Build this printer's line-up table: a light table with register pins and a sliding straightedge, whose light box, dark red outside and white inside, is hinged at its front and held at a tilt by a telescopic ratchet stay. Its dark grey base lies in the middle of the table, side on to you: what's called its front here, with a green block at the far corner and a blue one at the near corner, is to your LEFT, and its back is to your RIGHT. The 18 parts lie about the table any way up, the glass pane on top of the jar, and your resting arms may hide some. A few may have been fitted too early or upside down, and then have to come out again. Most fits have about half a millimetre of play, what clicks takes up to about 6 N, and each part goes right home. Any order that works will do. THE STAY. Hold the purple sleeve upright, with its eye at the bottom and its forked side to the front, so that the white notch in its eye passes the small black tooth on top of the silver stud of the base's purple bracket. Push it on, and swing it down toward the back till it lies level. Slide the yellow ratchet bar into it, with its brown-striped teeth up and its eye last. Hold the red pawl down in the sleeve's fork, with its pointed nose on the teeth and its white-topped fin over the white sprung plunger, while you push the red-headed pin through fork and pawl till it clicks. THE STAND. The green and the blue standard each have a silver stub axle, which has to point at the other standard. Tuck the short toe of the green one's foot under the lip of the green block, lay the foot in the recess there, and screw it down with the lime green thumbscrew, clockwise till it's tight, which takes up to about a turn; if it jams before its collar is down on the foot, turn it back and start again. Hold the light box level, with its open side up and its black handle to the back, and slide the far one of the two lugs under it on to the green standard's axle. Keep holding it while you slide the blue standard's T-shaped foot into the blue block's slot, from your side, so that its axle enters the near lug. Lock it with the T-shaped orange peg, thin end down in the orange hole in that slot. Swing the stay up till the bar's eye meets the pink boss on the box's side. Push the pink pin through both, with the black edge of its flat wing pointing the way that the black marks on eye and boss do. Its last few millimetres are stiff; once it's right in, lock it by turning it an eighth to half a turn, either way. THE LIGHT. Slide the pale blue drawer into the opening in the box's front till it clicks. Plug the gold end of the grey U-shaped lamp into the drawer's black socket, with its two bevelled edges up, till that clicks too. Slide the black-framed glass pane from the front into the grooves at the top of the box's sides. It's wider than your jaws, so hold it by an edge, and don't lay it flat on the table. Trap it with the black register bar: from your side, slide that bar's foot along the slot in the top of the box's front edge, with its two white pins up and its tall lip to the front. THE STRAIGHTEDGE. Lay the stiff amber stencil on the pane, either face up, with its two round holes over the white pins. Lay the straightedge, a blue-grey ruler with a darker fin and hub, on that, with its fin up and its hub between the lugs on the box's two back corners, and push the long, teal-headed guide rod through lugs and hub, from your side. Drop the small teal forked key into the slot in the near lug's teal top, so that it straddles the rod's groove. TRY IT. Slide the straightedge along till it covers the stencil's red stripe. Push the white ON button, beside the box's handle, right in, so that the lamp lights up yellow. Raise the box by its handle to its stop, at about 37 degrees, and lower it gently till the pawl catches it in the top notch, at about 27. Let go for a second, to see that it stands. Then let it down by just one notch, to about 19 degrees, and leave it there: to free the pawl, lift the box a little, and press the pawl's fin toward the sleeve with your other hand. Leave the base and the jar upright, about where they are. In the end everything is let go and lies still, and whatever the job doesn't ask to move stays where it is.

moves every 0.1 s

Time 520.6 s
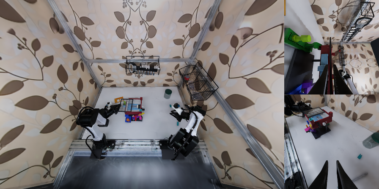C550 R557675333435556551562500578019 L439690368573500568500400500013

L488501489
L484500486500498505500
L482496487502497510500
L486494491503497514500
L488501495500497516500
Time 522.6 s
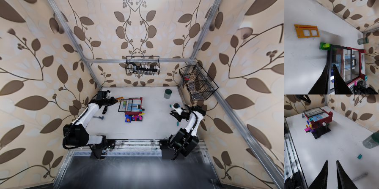C550 R557675333435556551562500578019 L432681372540577550587451506013

L484522481468511545500
L483518479470513544500
L481515477472515543500
L479512476478510532500
L478509475484505521500
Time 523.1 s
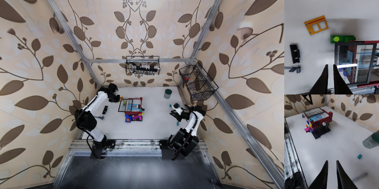C550 R557675333435556551562500578019 L432684373508597524600493496013

L479506476489501513500
L484502482492500508500
L487501487494499506500
L489500489495499505500
L492500491496499504500
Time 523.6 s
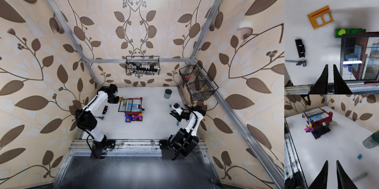C550 R557675333435556551562500578019 L429685369501599517600500495013

L495500494497500503500
L497500496
hold
hold
hold
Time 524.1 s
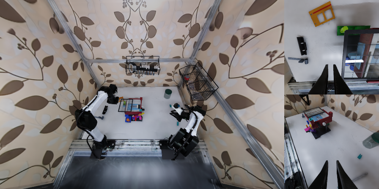C550 R557675333435556551562500578019 L428685367499599515600502495013

hold
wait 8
L504506501501500499488
L506513501501500499488
L508519500
L509521499
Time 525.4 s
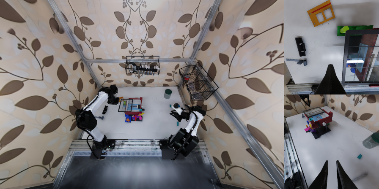C550 R557675333435556551562500578019 L428689367499599515600502495000

L512516500
L514512500
L514509500
L514508498
L516507498
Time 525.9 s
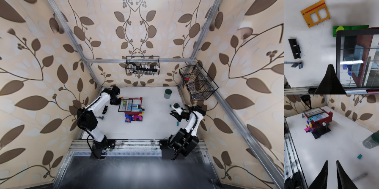C550 R557675333435556551562500578019 L433691368500599516600501493000

L517506497499497501500
L517504498499497501500
L519502499
L524501498
L528501497499499497500
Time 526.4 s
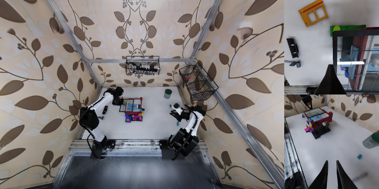C550 R557675333435556551562500578019 L438692367496599516600505495000

L526501497499499497500
L525501497499499497500
L523501496499499498500
L522501496
L516501496499498498500
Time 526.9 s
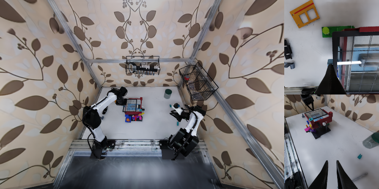C550 R557675333435556551562500578019 L447692367498599517600503494000

L513501496498498498500
L512500496498498499500
L512500496
L511500495
L507499495
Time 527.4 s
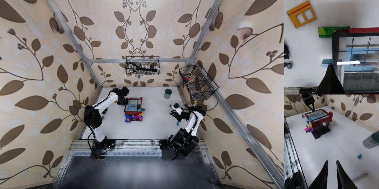C550 R557675333435556551562500578019 L450692367498599517600503494000

L506499495
L508499495
L509500495
L510501495
L508501495
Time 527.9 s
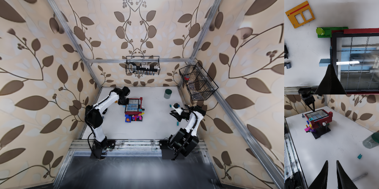C550 R557675333435556551562500578019 L452691367498599517600503495000

L505502495
L505502495
L505502495
L505502495
L505502495
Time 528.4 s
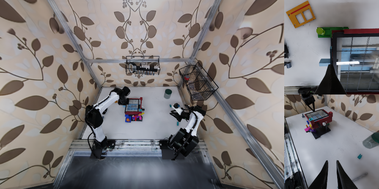C550 R557675333435556551562500578019 L452691367497599517600503496000

L505502496
L504502496
L504502496
L504501496
L504502497
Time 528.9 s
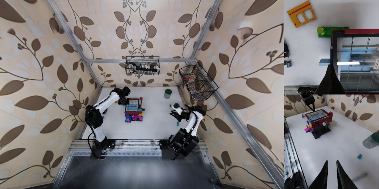C550 R557675333435556551562500578019 L452691367497598517600504497000

L504501497
L505500497
L505500497
L505500497
L504500498
L504500498
L504500498
L504500498
L504500498
L504500499
L504499499
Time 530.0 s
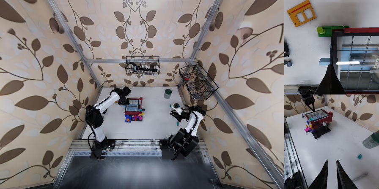C550 R557675333435556551562500578019 L452691367496599516600504496000

L504498499
L504499499
L504499500
hold
L494499506
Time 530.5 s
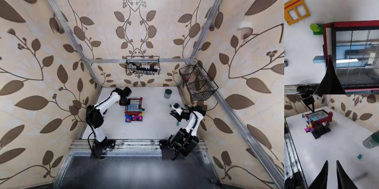C550 R557675333435556551562500578019 L455691365500599514600501494000

L491499507502498502500
L491499507502498502500
L493499506502498502500
L494499505502498502500
L494499504
L495499504
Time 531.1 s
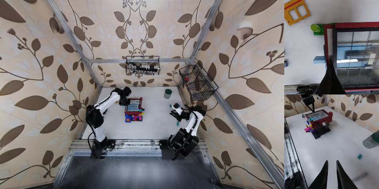C550 R557675333435556551562500578019 L455691365500599514600501494000

L496499503
L496499503
L497499502
hold
hold
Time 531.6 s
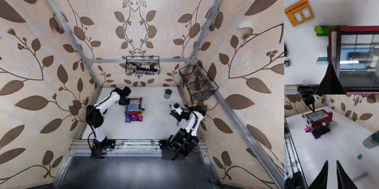C550 R557675333435556551562500578019 L453691366498599515600503496000

L502499499
L502499499
L502499499
L502500499
L502500498
hold
L504500499
L506500499
L508500499
L510501498
L511502497
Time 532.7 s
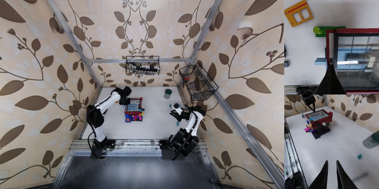C550 R557675333435556551562500578019 L455691367498599516600502496000

L510502496
L507501497
L505501496
L503501497
L502501496
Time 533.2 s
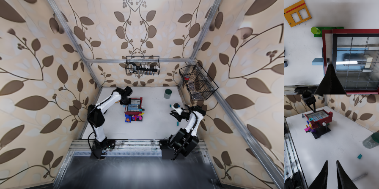C550 R557675333435556551562500578019 L457691367498599516600502497000

L502501496
L502501496
L502501496
L502501497
L502501498
L502501498
L502501499
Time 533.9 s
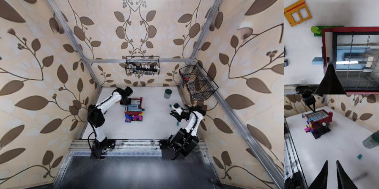C550 R557675333435556551562500578019 L457691366497599516600503496000

L502501500
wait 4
L498489500500501500540
L495478500500501500540
L480474504499501499540
L471473509498503496523
L439483511495502502515
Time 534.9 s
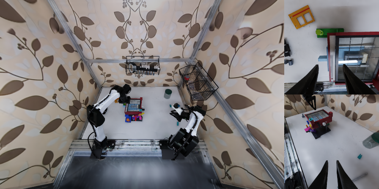C550 R557675333435556551562500578019 L452684369499599515600502496060

L417488512494501505500
L413499511494502506500
L417506509494504505500
L423518509494506504500
L426531508493506503500
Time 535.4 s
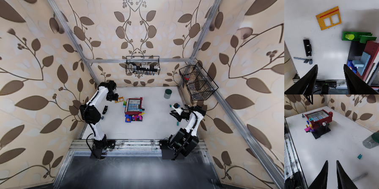C550 R557675333435556551562500578019 L420686375494600508600506500062

L431544508493506503500
L435551512494506502500
L440553513496506501500
L442553515498506500500
L449547513499505500500
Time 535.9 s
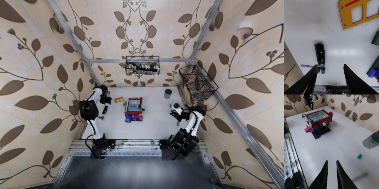C550 R557675333435556551562500578019 L396706379494600498600505497062

L456541512500505500500
L472525508501504501500
L484512503501504501500
L491504499
L492502496
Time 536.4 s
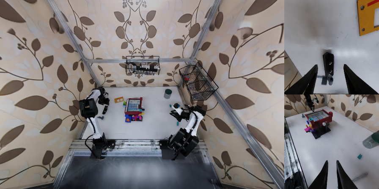C550 R557675333435556551562500578019 L388714383495600499600505494062

L493502495
L493502494
L494501495
L494499496
L495498498
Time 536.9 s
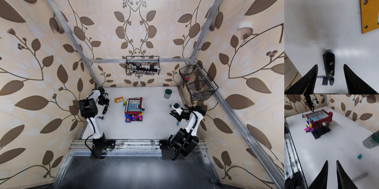C550 R557675333435556551562500578019 L387715381495600498600505493062

L497498499
L499497500
L500497500
L500497500
L500497501
L499497501
L499497501
L500497501
L500497501
L500497501
L500497501
L500498501
hold
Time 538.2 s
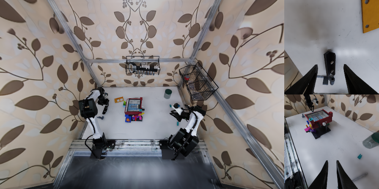C550 R557675333435556551562500578019 L387715381495600498600505493062

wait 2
L499507500501499500500
L498514500
L498515499
L497516500
L497515501
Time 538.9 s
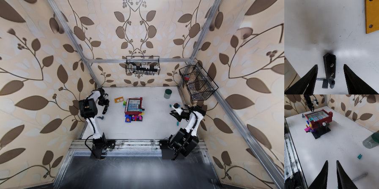C550 R557675333435556551562500578019 L387717381494600499600506493062

L498517500
L499516498
L499516498
L499517498
L499519497
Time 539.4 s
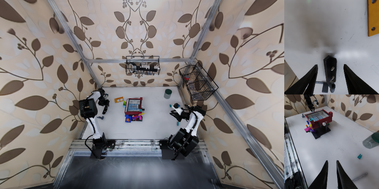C550 R557675333435556551562500578019 L386719382494600501600506494062

L499522496497499499500
L499520496497499499500
L499518497497499499500
L499516496496499499500
L499516495496499499500
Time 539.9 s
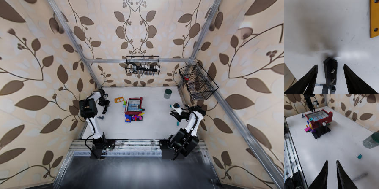C550 R557675333435556551562500578019 L386721383494600502600506494062

L499516495496499499500
L500516495496499499500
L500515495496499499500
L501512495496500499500
L500506497
hold
